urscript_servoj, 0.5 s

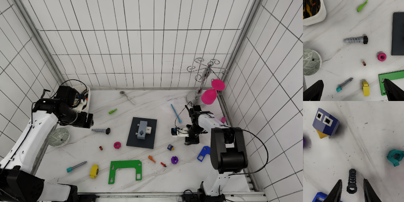R joints 2 100 62 -50 -10 -81, 300 -264 41, 2 17 -98, 99 -11 0, 36. L joints -6 81 84 -73 0 1, 304 274 231, 34 -4 -94, -13 -99 -1, 94. Camera -126 -65 893, 65 0 -76, 0 -100 -1
servoj([0.0287, 1.7485, 1.0749, -0.8805, -0.1786, -1.4209]) # right
rq_move(158) # right
servoj([-0.1027, 1.4178, 1.4578, -1.2667, 0.0055, 0.0196]) # left
rq_move(0) # left

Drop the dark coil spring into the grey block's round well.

servoj([0.0275, 1.7438, 1.0687, -0.8756, -0.1785, -1.4120]) # right
rq_move(255) # right
